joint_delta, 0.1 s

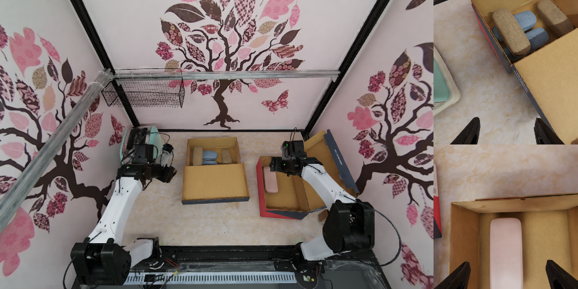R joints 5 90 67 -36 -3 10, 391 -263 136, 52 10 -85, -4 -99 -14, 79. L joints 1 69 63 -49 17 21, 310 263 202, 55 -27 -79, -43 -90 1, 54. Camera -102 31 887, 64 2 -77, 4 -100 0

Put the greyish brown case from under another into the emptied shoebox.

R543521586422521517499 L500500500500500500501
